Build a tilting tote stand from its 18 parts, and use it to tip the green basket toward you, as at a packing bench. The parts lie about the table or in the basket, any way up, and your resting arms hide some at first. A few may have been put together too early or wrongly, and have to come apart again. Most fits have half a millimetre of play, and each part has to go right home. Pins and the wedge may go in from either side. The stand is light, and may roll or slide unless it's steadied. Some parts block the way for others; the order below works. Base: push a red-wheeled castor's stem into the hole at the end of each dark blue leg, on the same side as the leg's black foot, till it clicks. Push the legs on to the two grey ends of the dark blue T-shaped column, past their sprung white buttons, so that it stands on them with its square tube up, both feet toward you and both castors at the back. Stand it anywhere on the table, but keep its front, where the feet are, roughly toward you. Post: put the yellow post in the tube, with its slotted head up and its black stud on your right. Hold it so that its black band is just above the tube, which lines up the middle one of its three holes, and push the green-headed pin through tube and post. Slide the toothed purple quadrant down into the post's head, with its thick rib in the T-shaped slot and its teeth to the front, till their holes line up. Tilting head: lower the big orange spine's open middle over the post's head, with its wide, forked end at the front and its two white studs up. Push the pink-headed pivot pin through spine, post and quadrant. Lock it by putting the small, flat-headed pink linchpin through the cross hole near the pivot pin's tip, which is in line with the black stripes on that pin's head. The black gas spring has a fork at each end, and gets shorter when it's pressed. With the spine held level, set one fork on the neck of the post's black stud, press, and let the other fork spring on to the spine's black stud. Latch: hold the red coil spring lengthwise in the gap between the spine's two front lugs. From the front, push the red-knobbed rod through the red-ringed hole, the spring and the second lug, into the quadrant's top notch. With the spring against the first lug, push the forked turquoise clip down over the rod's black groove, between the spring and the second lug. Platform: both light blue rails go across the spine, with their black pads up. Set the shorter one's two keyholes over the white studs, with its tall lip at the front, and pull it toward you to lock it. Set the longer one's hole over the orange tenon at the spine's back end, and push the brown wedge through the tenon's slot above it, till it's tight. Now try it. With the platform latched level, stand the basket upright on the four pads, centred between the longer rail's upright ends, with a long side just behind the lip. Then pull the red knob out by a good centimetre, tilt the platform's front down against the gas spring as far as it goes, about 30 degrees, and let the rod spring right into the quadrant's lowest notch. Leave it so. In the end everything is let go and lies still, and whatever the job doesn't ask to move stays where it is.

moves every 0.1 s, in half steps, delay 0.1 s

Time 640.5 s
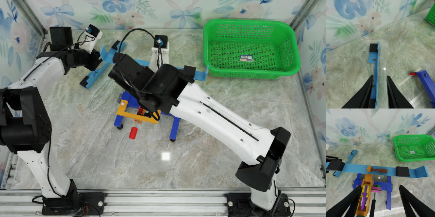C567 R501643339514566573599498483081 L440686387541570559583500444030

R489526531515514498500 L489556512498494504500
R491526527514512496500 L489552509498496504500
R492524524514510496500 L488552507497496502500
R493524523513510494500 L490554506497496502500
R493522523513510494500 L492556505495496503500
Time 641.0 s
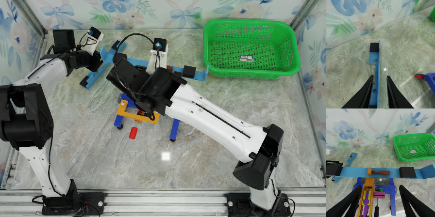C567 R500647342517564575598500478081 L440691389540569560583500444030

R494520520511510495500 L490550504495496503500
R494518518508508495500 L489544502495496503500
R496516517507506493500 L489536502497496502500
R497514514507506493500 L491534501497496502500
R497512514507504493500 L490536499495496503500
